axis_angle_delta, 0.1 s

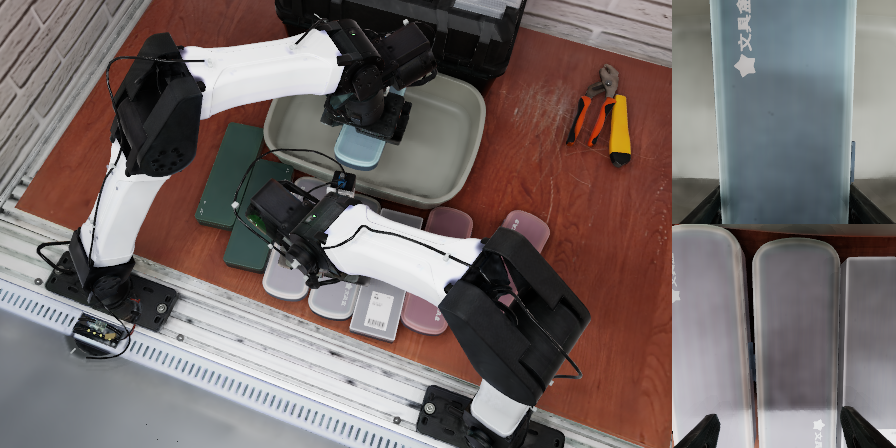R 160 -6 63, 33 3 -94, 10 -100 0, 79. L 381 13 99, 31 0 -95, 0 -100 0, 74. Camera -142 -123 898, 38 14 -91, 35 -94 0

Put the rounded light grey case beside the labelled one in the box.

right position: 0.0 -0.4 0.0; rotation: -0.97 0.10 -0.23 1.4; gripper: 7.9
left position: -0.1 -0.1 0.2; rotation: 0.71 -0.58 0.41 0.8; gripper: 6.2
